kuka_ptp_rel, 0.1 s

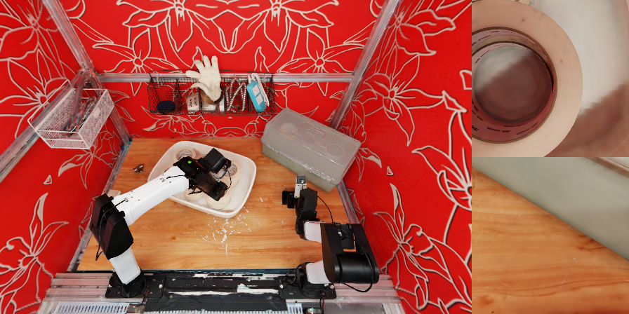R joints -1 82 17 40 5 -5, 359 -321 76, 90 -10 -42, -6 -99 11, 88. L joints -43 103 92 -58 -3 -7, 304 23 158, 29 -20 -93, -58 -81 -1, 51. Camera -133 -54 880, 65 0 -76, 0 -100 0

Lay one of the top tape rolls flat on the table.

L: PTP_REL {A1 -0.09, A2 0.64, A3 0.12, A4 0.55, A5 -0.03, A6 -0.09}
L: GRIP(49.6)
